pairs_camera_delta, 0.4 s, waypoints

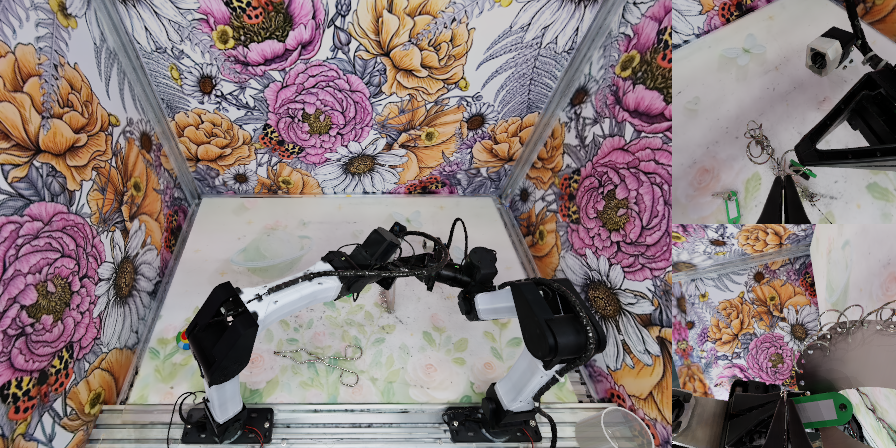R 174 97 851, -95 -24 22, -5 77 63, 1. L 136 102 843, 47 0 88, 77 49 -42, 3. Camera 886, 0 -65 -76

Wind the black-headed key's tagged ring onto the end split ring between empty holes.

R: position x=-3 y=-2 z=-17 rotation rx=+1.1 ry=+0.5 rz=+0.7 grip=-1 | L: position x=-7 y=-7 z=-23 rotation rx=+2.4 ry=+1.2 rz=-1.6 grip=-3
